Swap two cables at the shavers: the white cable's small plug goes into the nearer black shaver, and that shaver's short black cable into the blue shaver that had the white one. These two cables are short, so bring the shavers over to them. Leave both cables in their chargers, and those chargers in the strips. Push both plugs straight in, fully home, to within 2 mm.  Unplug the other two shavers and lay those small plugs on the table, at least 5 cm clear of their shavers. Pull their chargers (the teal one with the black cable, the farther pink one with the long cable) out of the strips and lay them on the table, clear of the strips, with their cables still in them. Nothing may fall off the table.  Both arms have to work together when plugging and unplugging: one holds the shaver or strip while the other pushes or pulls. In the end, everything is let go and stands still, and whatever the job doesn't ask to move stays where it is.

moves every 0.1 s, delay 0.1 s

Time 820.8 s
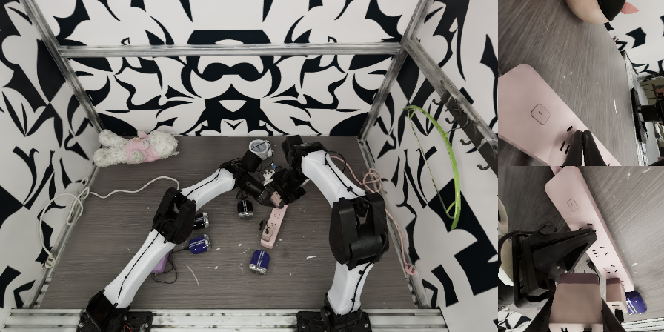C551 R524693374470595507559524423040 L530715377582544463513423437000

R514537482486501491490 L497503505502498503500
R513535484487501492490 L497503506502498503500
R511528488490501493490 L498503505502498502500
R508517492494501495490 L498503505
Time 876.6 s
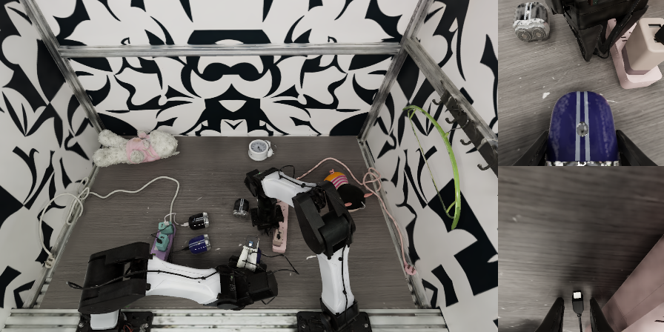C551 R516723357504599485599498516026 L500715330517571569597501475057

R499505499 L486470502482493491490
R500506499 L487468503481493490490
R500506499500499500474 L487468503482493489490
R499506499500499500474 L487469502482493489490
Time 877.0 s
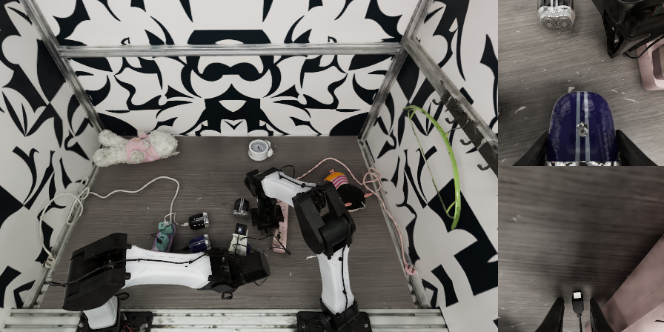C551 R515723357504599485599499516011 L493711332512582556598497483057

R502506499500499499490 L487469501482494489490
R501505498500499499493 L487469501481494489490
R502505498500499499493 L488468501482494489490
R502506498500499499493 L488467501482494488490
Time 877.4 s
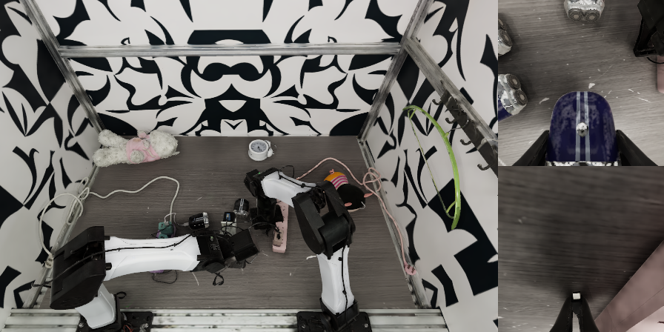C551 R515723357504599485599499516009 L486707334510591540599493492057

R502506498 L487468500482495488490
R502506498 L487468500482496488490
R498492504507498501493 L487468500483496487490
R493479510514496503493 L488467500484498487490
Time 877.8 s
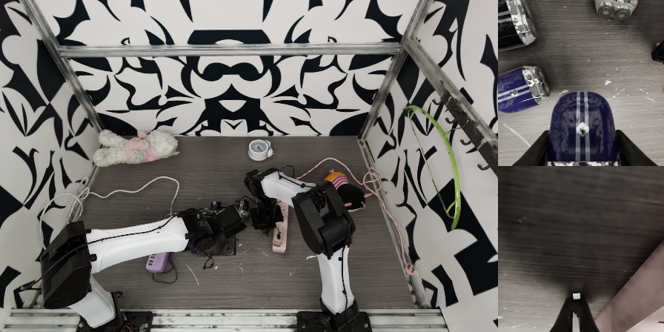C551 R515723357504599485599498516009 L478703336510597523599489502057

R493479510514496503493 L495471498489500488490
R490466513519495503493 L497471498489500488490
R489456514522493503493 L496470499489500487490
R492461510519494502493 L499472499491500488490
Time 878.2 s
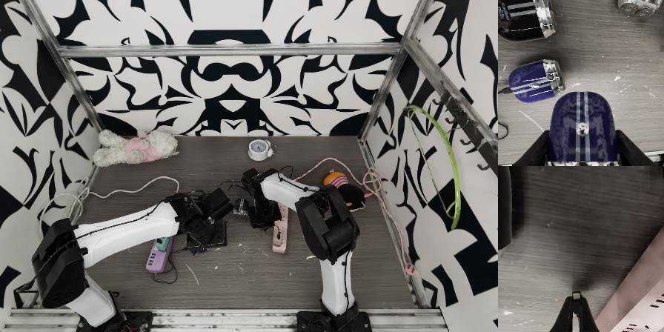C551 R513718360503600499598497521009 L473699336514599509599486508057

R492457509520493500493 L497471502491499488490
R493456509521492498493 L498470501490499487490
R495465506517493498493 L501473500492499488490
R494459507519491499493 L500474502491499487490
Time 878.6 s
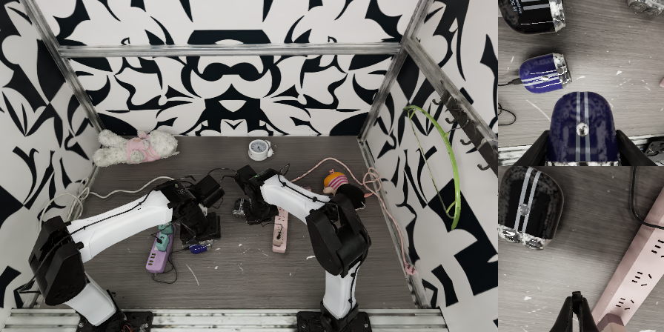C551 R509707361503599516596492527009 L470695339519598499597482514057

R494454509521490499493 L501475501489499487490
R495462508518492499493 L504478500491499488490
R493458508520490500493 L504479503490498488490
R494457509522489499493 L505480501488499488490
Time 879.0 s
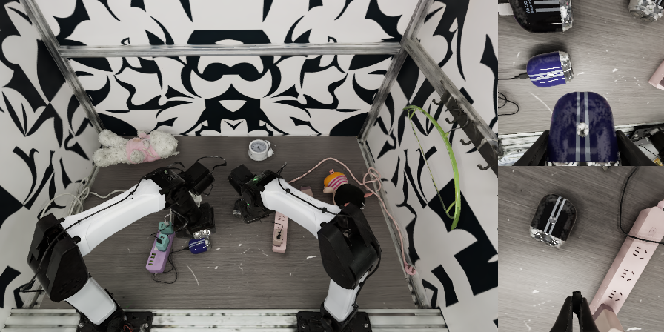C551 R507698362503595530593486533009 L468691340525596491595477520057

R493455509525487500493 L507478503486498486490
R492454508527486501493 L507476505486497484490
R493458509528485501493 L510476504486496483490
R493462509528485502493 L514475502486496483490
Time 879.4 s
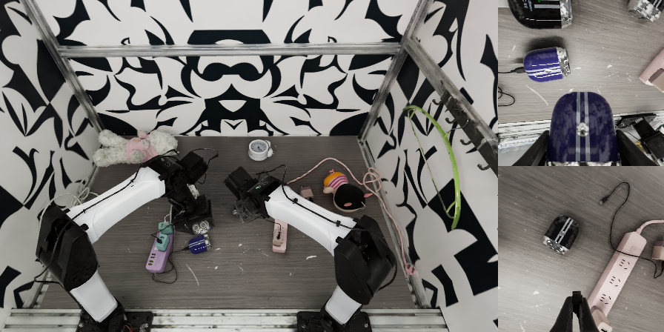C551 R504689362499587549588478542009 L467688343533592479592473528057

R494468509528484503493 L518474503486496482490
R493470509529484504493 L521474503486496481490
R493473508529483505493 L524474504486496480490
R492474508530483507493 L526474505487495480490
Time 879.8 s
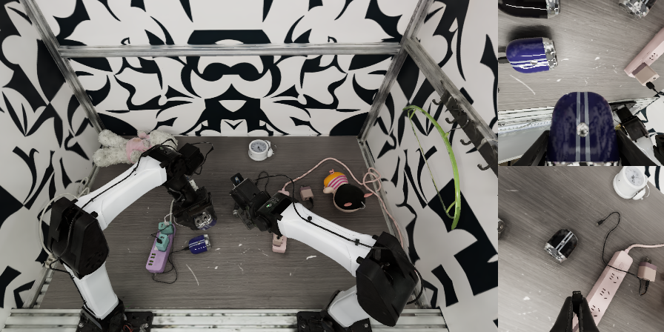C551 R504687361490576564580468550008 L470685346544584469587468537057

R492477507530482508493 L530473505487495479490
R492478506530482509493 L532472506488494479490
R491480505530481510493 L534471507488493478490
R490480505529480511493 L534470509488492478490
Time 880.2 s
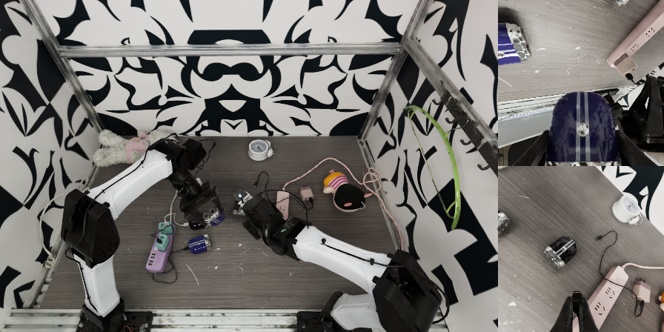C551 R505690359477562575571458556008 L478682349556574463581461543057

R490479504528480512493 L533470510489492478490
R490475505527482513493 L532471511491493478490
R488471504525483513493 L529472510492494480490
R487467505521487512493 L522474508495495483490
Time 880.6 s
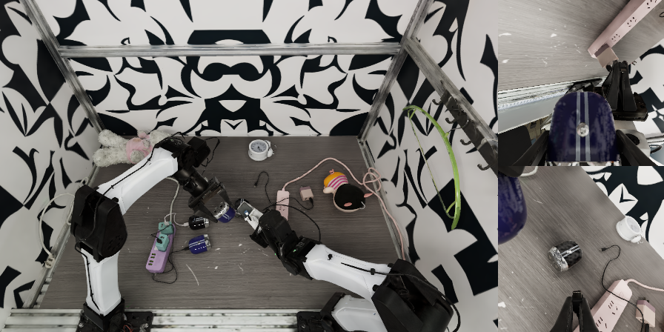C551 R506695358462549578563452561008 L484680351566563459573456552057

R488466504519489511493 L520475508496496484490
R491469503517490510493 L518475506497496485490
R495477501515491509493 L518476506497497485490
R496481500514491508493 L518476506497497485490
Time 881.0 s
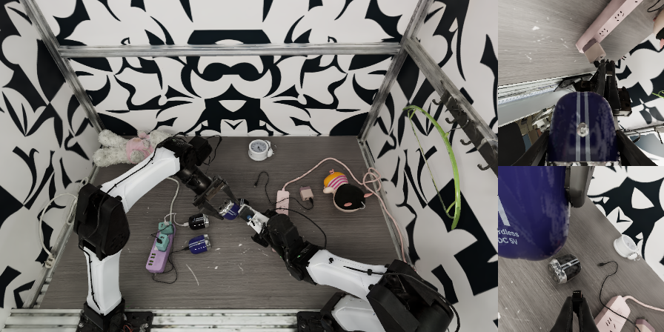C551 R505693359454539580561449560008 L488678353571557460569453556057

R495481499514491507493 L518477506497497486490
R495481499514492507493 L517477506497498486490
R496480499513493507493 L515477506497498487490
R496479500511495506493 L513478504498499488490
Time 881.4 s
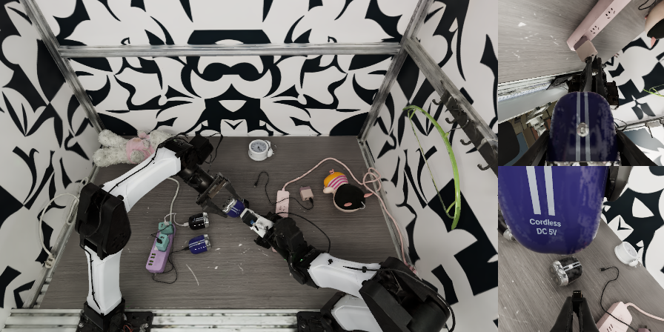C551 R505694358448534579558447562008 L490677354575553460565452558057

R497477501510496506493 L511479503499499489490
R497478501509497506493 L509479502500499489490
R498480501508498505493 L509479501500499490490
R499482501507498504493 L508479500499500490490
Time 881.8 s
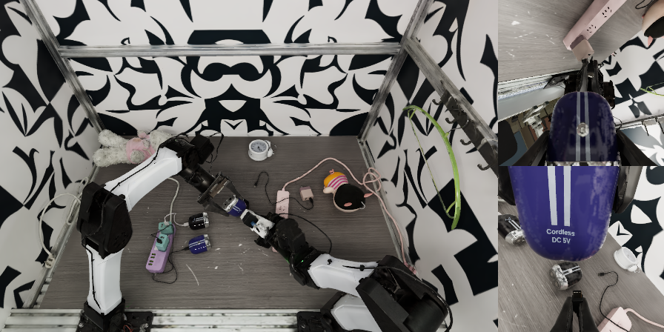C551 R504692358446531578558446561008 L491677355576552460564452559057

R499485501506498504493 L507480500499500491490
R499487501505499503493 L506481499500500491490
R499490500503499502493 L505484500500500493490
R499494500 L503488499500500495490
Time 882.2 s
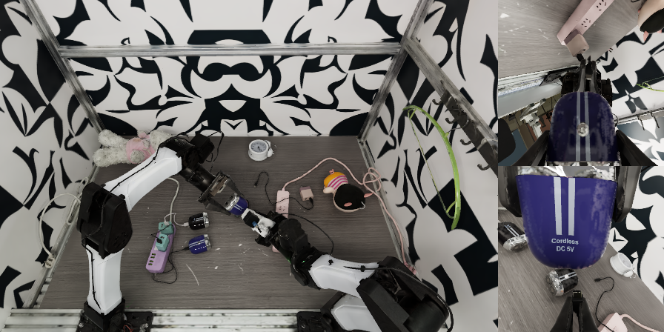C551 R504689358444525579559445559008 L492675355579547460561449560057

R500498500 L501490499
L500493499
R500502500 L500494499
R500502500 L499496499
